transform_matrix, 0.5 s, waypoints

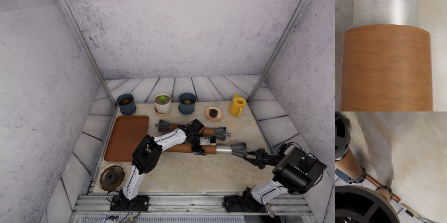R 229 -359 93, 43 72 -55, -80 2 -60, 25. L 281 -128 80, -10 -61 -79, -99 13 2, 60. Camera -123 50 924, 65 5 -76, 1 -100 -5
right matrix: 0.419 -0.802 0.426 0.229 -0.692 0.022 0.721 -0.359 -0.588 -0.597 -0.546 0.093; gripper: 0.025
left matrix: -0.092 -0.991 -0.099 0.281 -0.781 0.133 -0.611 -0.128 0.618 0.021 -0.786 0.080; gripper: 0.060

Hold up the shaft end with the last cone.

right matrix: 0.414 -0.807 0.421 0.228 -0.682 0.031 0.731 -0.343 -0.603 -0.590 -0.537 0.086; gripper: 0.000
left matrix: -0.092 -0.991 -0.095 0.282 -0.782 0.131 -0.609 -0.128 0.616 0.019 -0.787 0.080; gripper: 0.019
